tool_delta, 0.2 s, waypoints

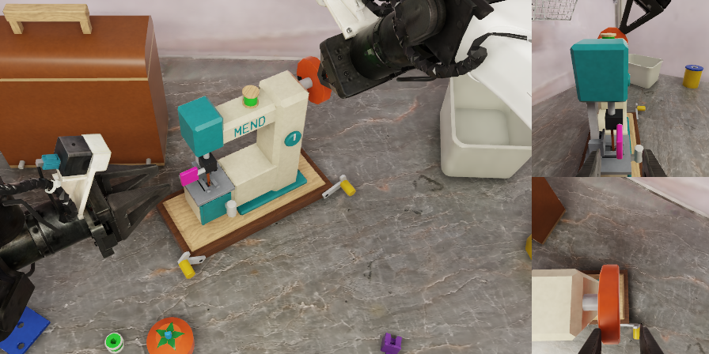R 103 438 486, -32 79 52, 86 0 52, 27. L -118 510 362, 85 0 53, 53 1 -85, 28. Camera 681, 3 81 59, 100 -4 0

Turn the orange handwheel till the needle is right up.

R502495508500501500481 L500500500500501500501
